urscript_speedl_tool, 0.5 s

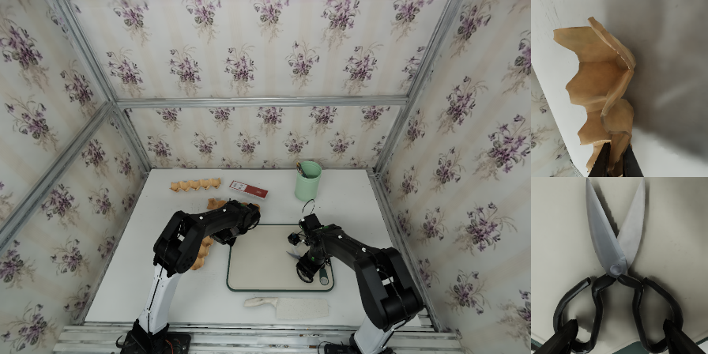R 149 889 371, -6 100 6, 71 0 71, 75. L -222 880 489, -64 74 20, 71 67 -23, 10. Camera 916, -1 74 67, 100 2 0

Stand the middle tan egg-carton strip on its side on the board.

speedl(in_tool([0.000, 0.000, 0.000, 0.00, 0.00, 0.00]), a=5) # right
rq_move(46) # right
speedl(in_tool([-0.005, -0.008, -0.002, 0.01, -0.02, 0.00]), a=5) # left
rq_move(142) # left
